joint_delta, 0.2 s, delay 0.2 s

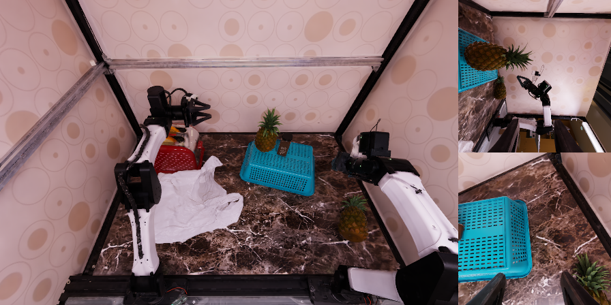R joints -3 78 71 -43 4 16, 366 -365 217, 61 -15 -78, -38 -92 -12, 57. L joints 1 134 126 5 88 -88, 537 144 334, 5 -100 0, 2 0 100, 36. Camera -53 64 796, 64 0 -77, -1 -100 0

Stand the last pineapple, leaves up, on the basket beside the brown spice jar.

R293689674197452351499 L498499497500497501501
